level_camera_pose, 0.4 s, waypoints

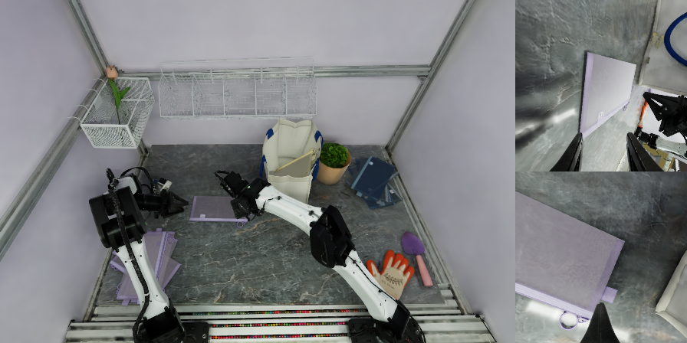R -41 847 512, -9 91 40, 93 -7 37, 0. L -280 850 518, 82 54 20, 52 -84 13, 41. Camera 900, 0 78 63, 100 0 0
R490712378491591540593493537000 L430712379582554520552416513041

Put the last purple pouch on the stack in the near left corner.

R491714377495593537589488543000 L430712379582554520552416513042
